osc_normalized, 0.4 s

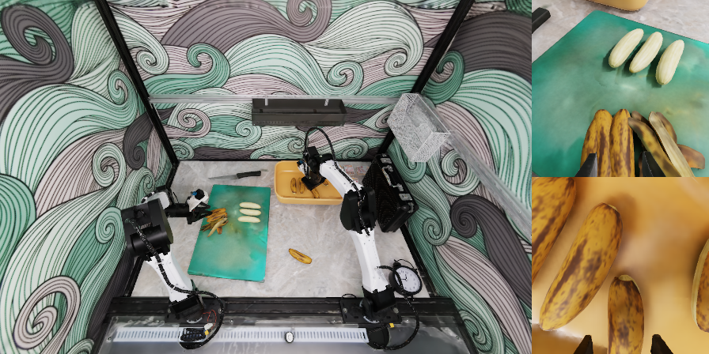R 527 -166 54, 28 -6 -96, 50 -84 20, 39. L 367 309 83, 33 -78 -54, -92 -39 1, 30. Camera -134 62 892, 65 0 -76, 0 -100 0

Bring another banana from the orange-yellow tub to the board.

[-0.002, -0.019, -0.066, 0.001, -0.003, -0.003, 0.15, 0.000, 0.000, 0.000, 0.000, 0.000, 0.000, 0.35]
